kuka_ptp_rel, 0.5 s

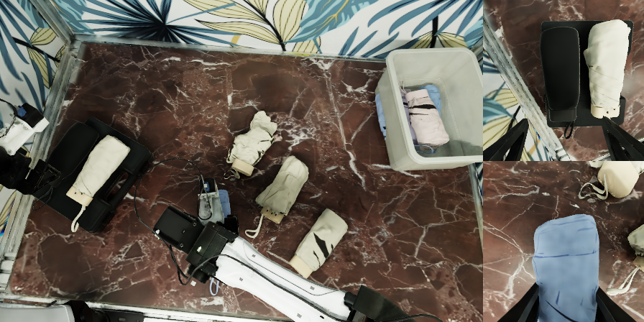R joints 65 119 89 -49 19 50, 234 65 47, 35 3 -94, 21 -98 5, 57. L joints 32 96 83 -67 16 55, 315 445 148, 26 -14 -95, -42 -91 2, 93. Camera 149 4 764, 32 3 -95, 9 -100 0

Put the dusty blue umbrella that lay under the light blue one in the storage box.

R: PTP_REL {A1 -5.99, A2 -6.92, A3 -2.53, A4 -1.90, A5 -0.18, A6 -6.65}
R: GRIP(50.0)
L: GRIP(93.6)
